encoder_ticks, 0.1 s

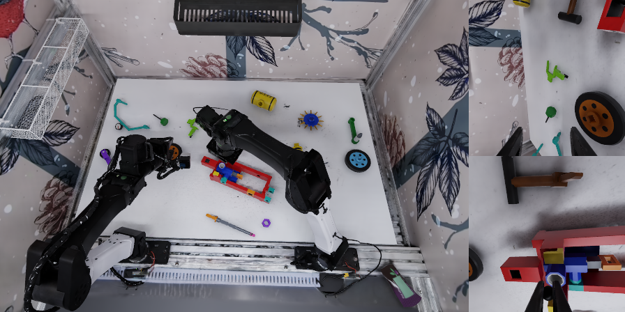R joints 50 124 114 -71 3 79, 304 38 107, 14 10 -98, -50 -85 -16, 10. L joints -11 60 31 -4 10 87, 322 216 144, 78 -30 -54, -55 6 -83, 44. Camera -100 -22 908, 45 3 -89, 4 -100 -1
2615,3459,3340,1244,2084,2952,10,1928,2732,2401,2005,2161,3037,44

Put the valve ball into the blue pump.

2626,3427,3314,1251,2066,2995,0,1928,2732,2401,2005,2161,3037,44
